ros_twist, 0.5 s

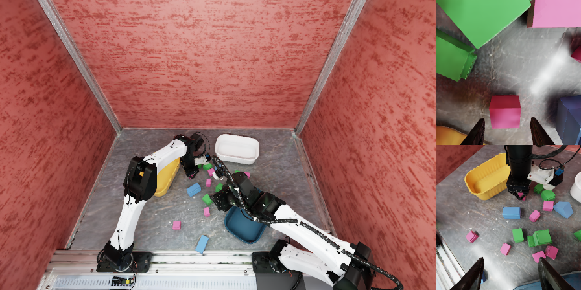R 212 -66 204, 48 58 -66, 66 -73 -16, 61. L 398 77 39, -2 1 -100, -89 -46 1, 49. Camera -114 -64 906, 63 0 -78, 0 -100 0

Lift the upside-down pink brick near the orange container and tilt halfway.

right_twist: {linear: {x: 0.000, y: 0.000, z: 0.000}, angular: {x: 0.00, y: 0.00, z: 0.00}}
right_gripper: {position: 0.062}
left_twist: {linear: {x: -0.002, y: 0.001, z: -0.018}, angular: {x: 0.00, y: 0.00, z: 0.00}}
left_gripper: {position: 0.050}
